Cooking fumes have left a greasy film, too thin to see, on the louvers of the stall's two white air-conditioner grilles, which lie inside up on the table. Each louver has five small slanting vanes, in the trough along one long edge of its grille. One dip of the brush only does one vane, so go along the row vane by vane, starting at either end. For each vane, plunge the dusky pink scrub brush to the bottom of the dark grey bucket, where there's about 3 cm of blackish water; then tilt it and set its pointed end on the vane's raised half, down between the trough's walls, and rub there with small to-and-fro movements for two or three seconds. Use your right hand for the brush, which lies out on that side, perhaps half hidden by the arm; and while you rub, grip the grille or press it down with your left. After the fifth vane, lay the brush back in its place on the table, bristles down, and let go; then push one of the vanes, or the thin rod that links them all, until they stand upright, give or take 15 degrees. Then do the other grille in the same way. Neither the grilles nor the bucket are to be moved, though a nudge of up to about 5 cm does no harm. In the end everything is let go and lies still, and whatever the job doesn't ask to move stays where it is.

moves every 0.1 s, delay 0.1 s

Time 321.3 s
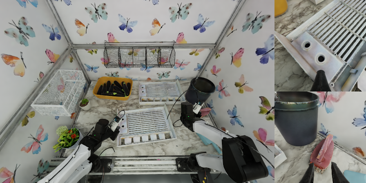C551 R610668344572538558566487426031 L468684315544569557579500438000

R467505497487468507494 L496506496497499502500
R467506495487468507500 L496506496497499502500
R467507494487468507494 L496506496497499502500
R466508492486467507495 L496506496497500502500
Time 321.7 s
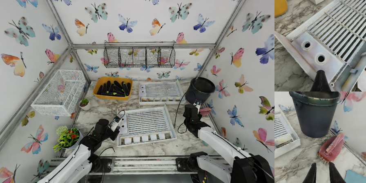C551 R603667342555547569582485445024 L468684315544569557579500438000

R467508491487468508493 L496506496497499502500
R466507491487468508500 L496506496497499502500
R465506491487467508494 L496506496497499502500
R464502492488467508500 L496506496497499502500
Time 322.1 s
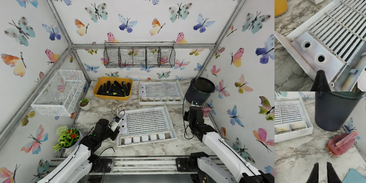C551 R596669338531560574595483474015 L468684315544569557579500438000

R463496493490467509495 L496506496497500502500
R462493493492467509500 L496506496497500502500
R462492491492466509500 L496506496497499502500
R461493489492466508500 L496506496497499502500
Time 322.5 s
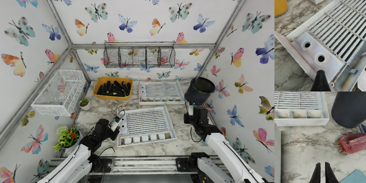C551 R590670336509571570599487501010 L468684315544569557579500438000

R462493488493466507500 L496506496497499502500
R461494486493466506500 L496506496497499502500
R463495484493466505500 L496506496497499502500
R463495483494466505500 L496506496497499502500
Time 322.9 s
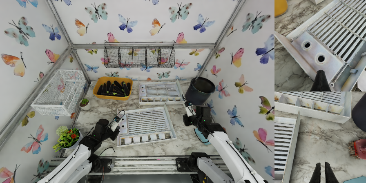C551 R583670332488577562595491529010 L468684315544569557579500438000

R464495482495466504490 L496506496497499502500
R465495481495466503490 L496506496497500502500
R466495480496466502500 L496506496497500502500
R466495479497466502500 L496506496497499502500
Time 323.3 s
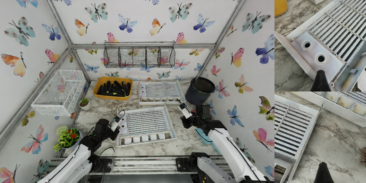C551 R577671328475582552585493552000 L468684315544569557579500438000

R465496477497466501500 L496506496497499502500
R465496476497466501500 L496506496497499502500
R467496477497467501500 L496506496497499502500
R468496476498468501500 L496506496497499502500
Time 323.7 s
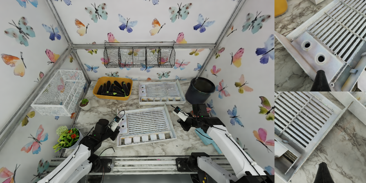C551 R570673322465586536563493577000 L468684315544569557579500438000

R469496476497468501500 L496506496497499502500
R469496475497468501500 L496506496497499502500
R470496476497468501500 L496506496497499502500
R470496474496469501500 L496506496497500502500
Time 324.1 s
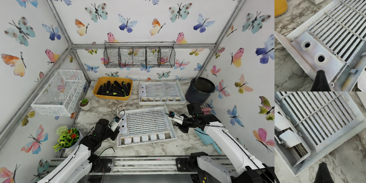C551 R563675316462590522537493593000 L468684315544569557579500438000

R470496474496469501500 L496506496497499502500
R471496474496470501500 L496506496497499502500
R473498474495471500500 L496506496497499502500
R476499475495473500500 L496506496497499502500
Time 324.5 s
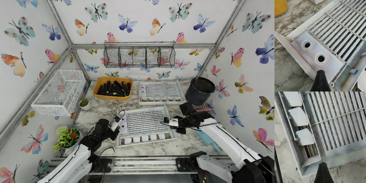C551 R557676311461592509512495599000 L468684315544569557579500438000

R482499480496479501500 L496506496497499502500
R488501485497486502500 L496506496497500502500
R491503489498492503500 L496506496497499502500
R492504490497494503500 L496506496497499502500
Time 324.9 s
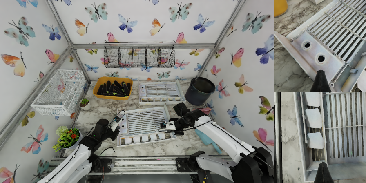C551 R553678307463593499492497600000 L468684315544569557579500438000

R492506490497495503500 L496506496497499502500
R493508489497496503500 L496506496497499502500
R493509489497496503500 L496506496497500502500
R493508490497496504500 L496506496497499502500
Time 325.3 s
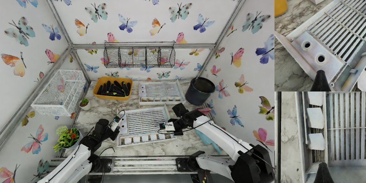C551 R552680307464593498489498599000 L468684315544569557579500438000

R493505492497497504500 L496506496497499502500
R493502492497497504500 L496506496497499502500
R493500492497498504500 L496506496497499502500
R493499491497498504500 L496506496497499502500
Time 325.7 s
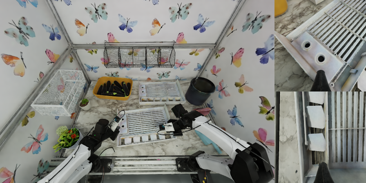C551 R552682307464593498488498599000 L468684315544569557579500438000

R494499490497498504500 L496506496497500502500
R494499490497498504500 L496506496497500502500
R494499491497498504500 L496506496497499502500
R495497493498499504500 L496506496497499502500
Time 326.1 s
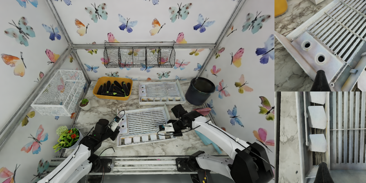C551 R552682306464593497487498599000 L468684315544569557579500438000

R496497495498499503500 L496506496497499502500
R498498496 L496506496497499502500
R499499497 L496506496497499502500
L496506496497499502500
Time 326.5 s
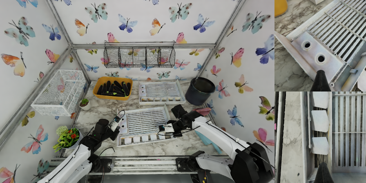C551 R550682305461592495486500599000 L468684315544569557579500438000

L496506496497500502500
L496506496497500502500
L496506496497499502500
L496506496497499502500
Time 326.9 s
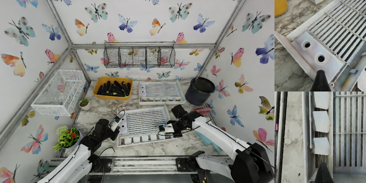C551 R550682304461592494486500599000 L468684315544569557579500438000

R500508500 L496506496497499502500
R499516499 L496506496497499502500
R497526499 L496506496497499502500
R495531502 L496506496497499502500
R495529506 L496506496497499502500
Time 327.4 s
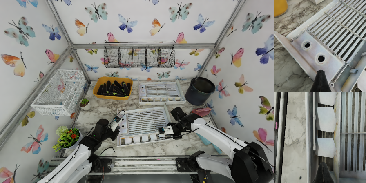C551 R551688301462592492484502599000 L468684315544569557579500438000

R496524509503502501500 L496506496497500502500
R496516511504502501500 L496506496497500502500
R496513511504502501500 L496506496497499502500
R497509510503502500500 L496506496497499502500
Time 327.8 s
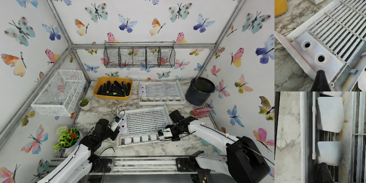C551 R550694301462592492483501599000 L468684315544569557579500438000

R498506508502502500500 L496506496497499502500
R499504507 L496506496497499502500
R499503506 L496506496497499502500
R496502504 L496506496497499502500
